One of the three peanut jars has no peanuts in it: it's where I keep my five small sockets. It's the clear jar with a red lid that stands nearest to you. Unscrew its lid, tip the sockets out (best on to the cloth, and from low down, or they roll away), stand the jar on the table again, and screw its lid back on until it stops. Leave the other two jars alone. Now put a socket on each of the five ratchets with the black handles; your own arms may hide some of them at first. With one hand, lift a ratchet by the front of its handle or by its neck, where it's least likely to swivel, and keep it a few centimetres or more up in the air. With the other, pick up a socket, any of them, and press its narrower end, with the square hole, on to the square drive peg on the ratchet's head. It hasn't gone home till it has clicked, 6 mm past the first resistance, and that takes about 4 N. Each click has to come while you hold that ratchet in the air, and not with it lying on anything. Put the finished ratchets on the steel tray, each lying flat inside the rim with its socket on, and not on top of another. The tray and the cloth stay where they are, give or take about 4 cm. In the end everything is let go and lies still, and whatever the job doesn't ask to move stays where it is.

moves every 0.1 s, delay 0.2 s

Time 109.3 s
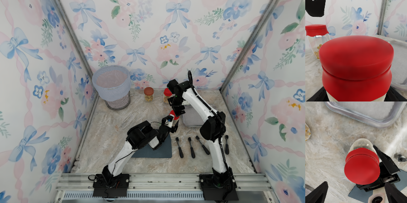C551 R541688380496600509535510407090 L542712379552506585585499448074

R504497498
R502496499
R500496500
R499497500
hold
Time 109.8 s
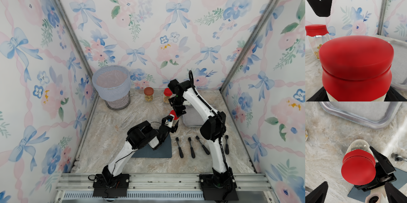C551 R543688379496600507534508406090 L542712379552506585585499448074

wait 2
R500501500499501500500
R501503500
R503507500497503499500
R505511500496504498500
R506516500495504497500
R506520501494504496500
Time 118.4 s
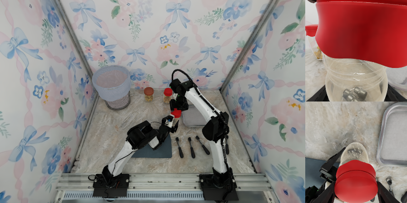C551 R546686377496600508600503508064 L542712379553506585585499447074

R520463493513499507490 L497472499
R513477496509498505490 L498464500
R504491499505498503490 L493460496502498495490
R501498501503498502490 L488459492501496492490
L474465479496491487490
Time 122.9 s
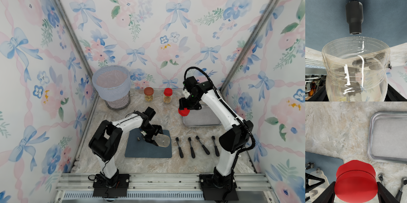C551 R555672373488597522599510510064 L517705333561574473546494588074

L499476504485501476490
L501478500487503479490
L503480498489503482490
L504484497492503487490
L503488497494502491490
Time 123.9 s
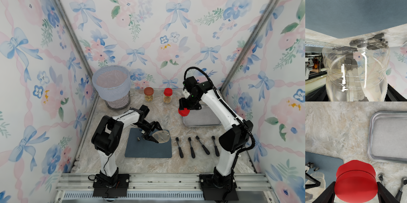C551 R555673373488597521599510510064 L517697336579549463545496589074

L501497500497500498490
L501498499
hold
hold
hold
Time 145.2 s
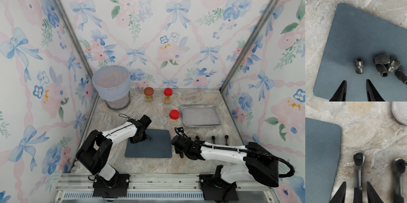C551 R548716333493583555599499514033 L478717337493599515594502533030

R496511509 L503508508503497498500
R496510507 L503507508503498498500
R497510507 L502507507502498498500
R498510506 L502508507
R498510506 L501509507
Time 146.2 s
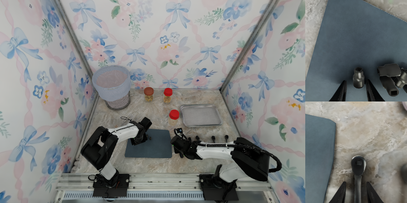C551 R548723336493583555599499514033 L479724338493599515593502536030

R500503503 L500500505
R500503503 L500500504
R500501502 L500500503
hold
hold
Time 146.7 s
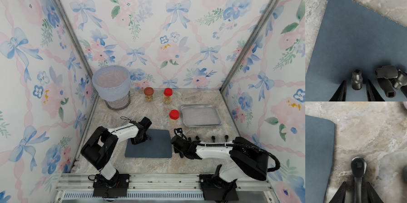C551 R548724336493583556599499514033 L479723339493598516593500537030

hold
R500500500500501500467 L500500500500500500469
R500500500500501500467 L500500500500500500469
R500500500500501500488 L500500500500500500486
R500500500500501500491 L500500500500500500486
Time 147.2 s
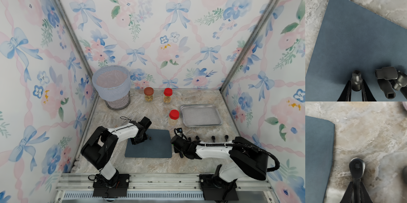C551 R548724337493583556599499514011 L479724339493598516593500537015

R500500500500501500491 L500500500500500500486
R500500500500501500491
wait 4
R500494501 L500495500
R499489501 L500490500
R499477501501499499491 L502477499500501499490
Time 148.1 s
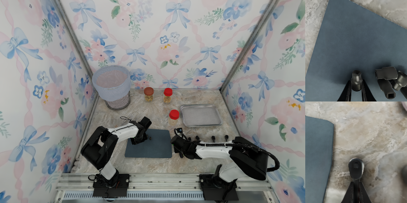C551 R548724337493583556599499513010 L479724339493598516593500537015

R498465501 L503464499499502497490
R494458503507495497491 L510454500498506491490
R491456505511491493491 L515450498496509485490
R489466505518484484491 L520454492492513480490
R489472507524479477491 L523457487489517476490
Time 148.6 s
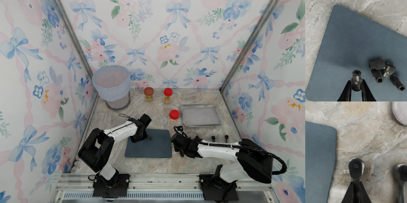C551 R548717336495583556599497513010 L481715340498599515593497536015

R488475510529475473491 L527459485488519474490
R486477514532474471491 L529458485488520472490
R487479514533474470491 L531457485489521471490
R486479514533475471491 L531457485489521471490
R483475514534475473491 L531459484489521471490
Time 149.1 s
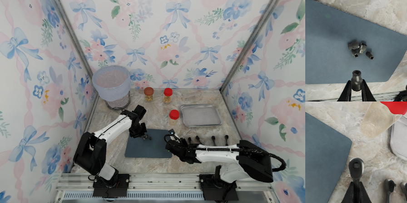C551 R542711337496567574586465537010 L487702339526597502594475524015

R480473514534475474491 L530460483488521471490
R475469513533476476491 L530461482488520471490
R470464513533476478491 L530460483488519471490
R463459513529480484491 L529468483490516474490
R461457513525484488491 L527475483492513478490
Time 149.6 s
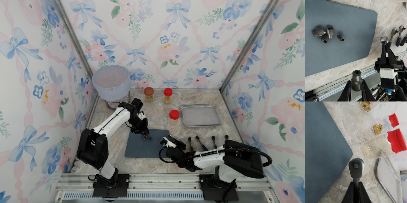C551 R537710339487544589550426544010 L496689337552583482585449510015

R466459510519489494491 L525487483495509484490
R471463508514493499491 L526495485497506488490
R480469505510496502491 L527503485499505491490
R487477503507497503491 L527510486499503493490
R492482501506498503491 L525509492499501494490
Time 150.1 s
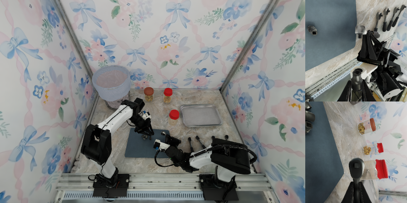C551 R527704343477528593529411534010 L503686333563572469576435505015

R493484501505499504491 L524507498500500494490
R494485501504499504491 L521504504500500495490
R494485501504499504491 L519504506500500495490
R495486501503499504491 L515502504499501496490
R496488501502500504491 L513498503500501495490
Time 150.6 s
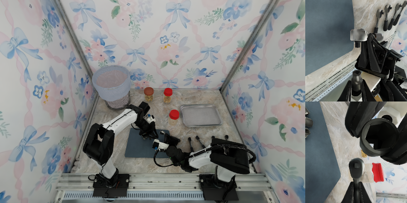C551 R525702343475526593528410532010 L510692331563571469575434504015

R497491501502500503491 L511494501500501495490
R498493500 L510492500500502495490
R499494500 L509492498499502495490
R500497500 L509492498499502496490
R501498500 L509491498500502495490
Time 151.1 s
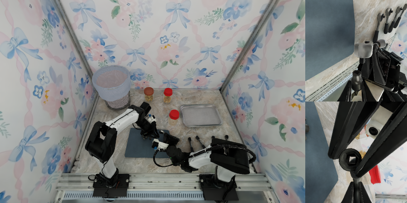C551 R524699343474523594530409530010 L511694333564571469575434505015

L509490498500502495490
L508491498500501496490
L506493499500501497490
L503496499
L501498500
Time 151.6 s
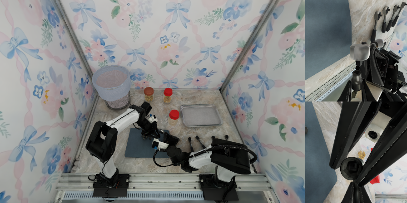C551 R524698343474522594531410530010 L513693332565569468573432504015

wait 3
L499501501
L499502502
L499503504
L499504505
L499504506
L499504505
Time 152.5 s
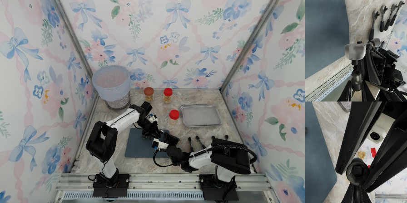C551 R524698343474522594531410530010 L513692333566568468573431504015

L499503504
L499502503
L499502503
L499503502
L499503502
L498503502
L498502502
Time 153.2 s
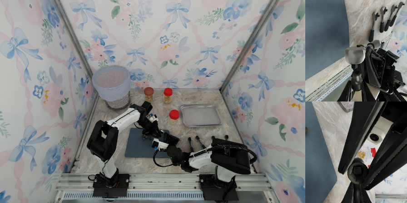C551 R524698343474522594531410530010 L514693333566568467573431504015

L498501502
hold
hold
hold
hold
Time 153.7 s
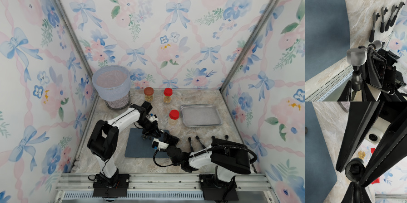C551 R524698343474522594531410530010 L513693334566568467573431504015

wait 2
L500501502
L500501503
L500501504
L500502503
L501502503
L501502502
L501502503
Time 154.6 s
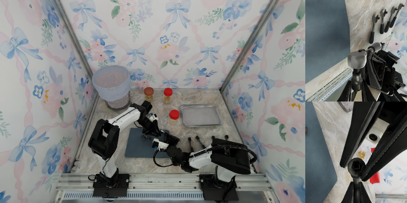C551 R524698343474522594531410530010 L514694335566568468572431504015

L501502503
L501502504
L502502505
L502502506
L502502509503499500490
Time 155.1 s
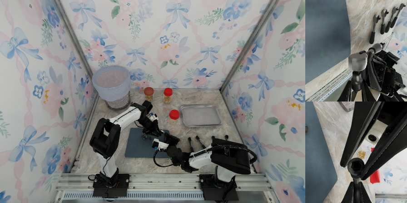C551 R524699343474522594530410530010 L514694336565568466573432505015

R498499500 L502503513505499499490
R498499500 L503503517508499499490
R498499500 L504503521510499498490
R498499500 L504503521510499498490
R497499499 L504503523511498498490
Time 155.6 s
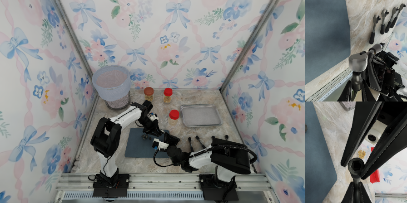C551 R525699343475522594530409530010 L514694336565568466573432505015

R497499499 L504504525512498499490
R497499499 L503503525512498499490
R497499499 L504503527514497499490
R497499499 L504504530515497498490
R497499499 L505504532516497498490
R497499498 L504504531515497499490
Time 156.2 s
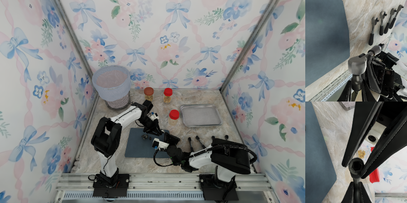C551 R525699344475522594531409529010 L515694338566567467572431503015

R496500498 L504504530515497499490
R496500498 L503504530515497499490
R496500498 L503504530515497499490
R496500498 L503504530515497499490
R496500498 L503504530515497499490
R496500498 L503504530515497499490
R496500498 L503504530515497499490
R496500498 L504504529515497499490
R496500497 L505504529515498498490
R496500497 L507504528515498498490
R496500497 L508504528515499497490
R495500497 L508504527515499497490
R495500497 L509504526514499497490
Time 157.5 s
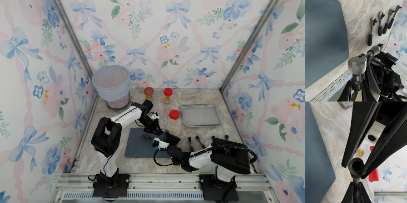C551 R526698344477521595531409528010 L516694338567566468571429503015

R494500497499497500491 L508504526514499497490
R494500497499497500491 L508504526514499498490
R493500497499497501491 L508504526515499498490
R493499497499497501491 L507503526515498498490
R493499497499497501491 L507503526515498498490
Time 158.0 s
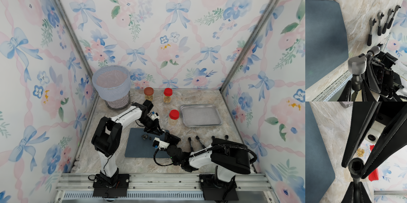C551 R526699344478522595531409528010 L516695338568566467570429502015

R493499497499497501491 L507503526514498498490
R492499497499496501491 L507503526514498498490
R492499497499496501491 L507503526514498498490
R492499497499496501491 L505503520511499499490
R492499496499496500491 L503502513508499500490
R492499496499496501491 L502501505504499500490
R492499497499496501491 L500500498500500501490
R492499497499496501491 L498500492498500502490
R493499497500497501491 L498499486495501502490
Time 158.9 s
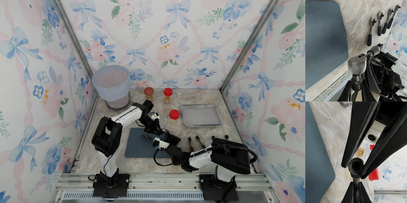C551 R526699344478522595531409528010 L516695338568566467570429502015

R495498499 L500498488496501501518
R497497501 L501498491497501500518
R499497502 L502497493499501499515
R505497505501504500491 L502498494
R508498506501505499491 L503497494
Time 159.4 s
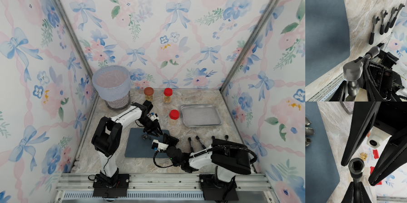C551 R522699342471523593530410532010 L515695337566567466572431504031

R508499505501505499491 L502498494
R508500504501504498491 L502498494
R507500503501504498491 L502498495
R506501502501503498491 L498495498
R504501502 L494492501
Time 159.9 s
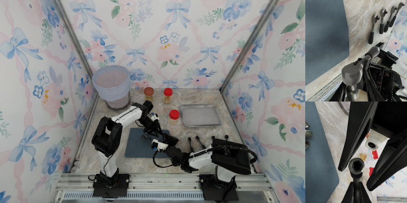C551 R522698342471522593531410531010 L515695336566566465572430504031

R509502503497504502491 L486485506
R514503504494506505491 L479479510501500501500
R528503506487512513491 L475480514504499504500
R540505508481518519491 L473488511506499508500
R554509511475524526491 L475502504507500514494
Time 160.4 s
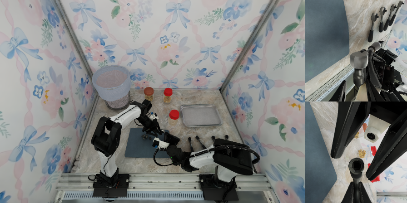C551 R526697344476524594535412531010 L513692337566566464571430504031

R561516511469527529491 L477511502510500518494
R562523508466527530491 L478517503512500520493
R560527504464526530491 L478522502512499521500
R553530507464524529491 L480524502512499522494
R548530513465522528491 L480525505513498523500
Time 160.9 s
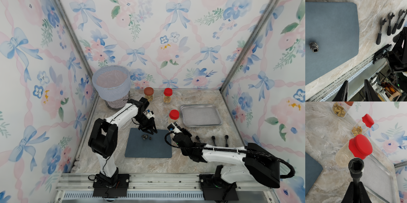C551 R548693353496542591575441530010 L506693339557577470580440498024

R533529524470517525491 L480524507514498523494
R520528533474512522491 L479523508515497522500
R507530544477507519491 L479523509515497522494
R503528552480506518491 L479522510515497522500
R502525555483505517491 L479522511516496523495
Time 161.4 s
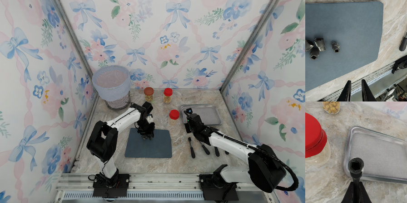C551 R569698367507568573596476514010 L501702337537591480592461491015

R502523555485505517491 L478522511516496523500
R501525546487502514491 L478520511516496522500
R500528537489500511491 L479517512516496521500
R498533524490498507491 L482512513514496517500
R497536518492497505491 L485509513512496514500
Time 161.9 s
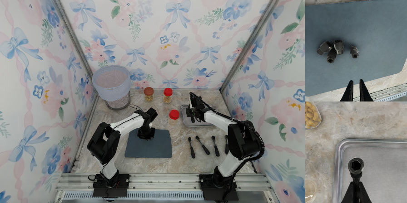C551 R575704392502578562600494504010 L497711336514599492598485486009

R495537511493497504491 L487504512510496510500
R494536507495497503491 L489503510507497507500
R493532505497497503491 L491501508505497505500
R492528504498496503491 L492500508505497504500
R492525502499497503491 L492500507504497504500
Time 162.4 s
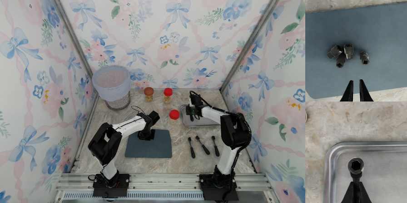C551 R577714399501582557600497503010 L494714337504600500599496486009

R494526499498497502491 L492500507504497504500
R494526496497497502491 L493499506504498504500
R495527493495497502491 L495499504503498503500
R495526491494497501491 L497499502
R495524490494497501491
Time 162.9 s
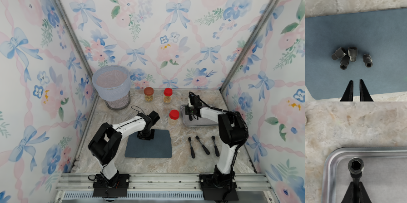C551 R576716402499580560600498503010 L493714338501600503599499488009

R496523490494497501491
R496522490494497501491
R496522490494497501491
R496520491495498501491
R497514493496498501491
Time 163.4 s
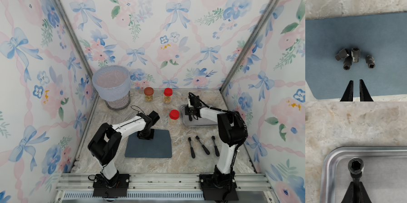C551 R576718402499581559600498504010 L492714339500600504599501489009

R497505497
R498499500
R499498501
R499498501
R500498501
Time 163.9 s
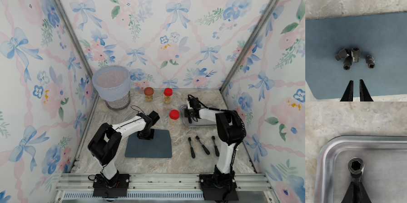C551 R575723400498583555600499506010 L492714339500600504599501489009

R500498501
R500498501
R500498501
R500498501
R500498501
R500498501
R500498501
R500498501
R499498501
R499498501
R500498501
R500498501
R500498501
R499498501501500500517 L500505500
R500498501501500500517 L499509500500501500500
R500498501501500500514 L499516501
L500520503500502499500
R500496498 L501520505
R500492497 L502520506
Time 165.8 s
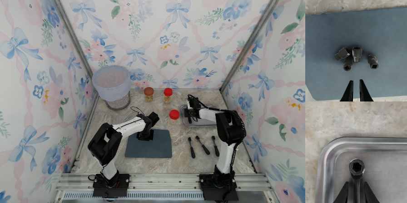C551 R575723400497583556600499506025 L491716338500600503599501489009

R500482492 L502519506
R500472487 L501519505
R499469474 L501515508
R499473462 L501512511
R496487440496501500500 L501510514
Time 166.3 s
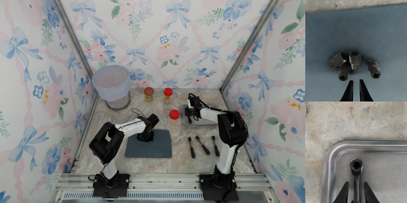C551 R575716400497581558600500506025 L492720338501600504599499488009

R494499426493502499500 L501507518
R494505421493503499500 L503504521
R496505424495503499500 L503503521
R498508424496504498500 L502504520
R500512423496505498500 L502505518
